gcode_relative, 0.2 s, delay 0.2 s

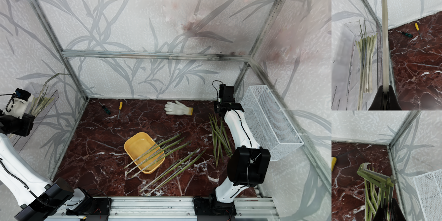R 464 -395 259, 65 -40 -65, -19 -91 37, 6. L 237 465 421, 75 15 -64, -11 -93 -34, 6. Camera -109 -39 895, 64 -2 -77, 0 -100 3

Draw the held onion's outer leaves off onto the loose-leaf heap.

T1 G91 G1 X-41.0 Y-6.0 Z-39.4 A-1.6 B4.5 C-2.4 S4.6
T2 G91 G1 X-9.8 Y21.0 Z-9.6 A1.8 B5.6 C4.3 S3.3
